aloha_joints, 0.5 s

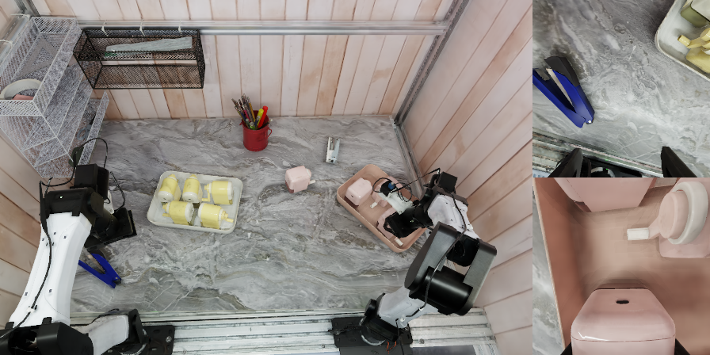R joints -31 90 55 -44 -17 -61, 281 -417 58, 31 16 -94, 51 -86 2, 54. L joints 5 68 65 -76 -2 -15, 217 330 168, 17 6 -98, 34 -94 0, 66. Camera -125 -12 932, 55 -3 -83, -4 -100 1
[0.082, 1.186, 1.134, -1.328, -0.038, -0.256, 0.70, -0.548, 1.565, 0.962, -0.776, -0.294, -1.056, 0.58]

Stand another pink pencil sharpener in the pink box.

[0.082, 1.186, 1.134, -1.328, -0.038, -0.256, 0.71, -0.541, 1.574, 0.959, -0.782, -0.293, -1.043, 0.14]
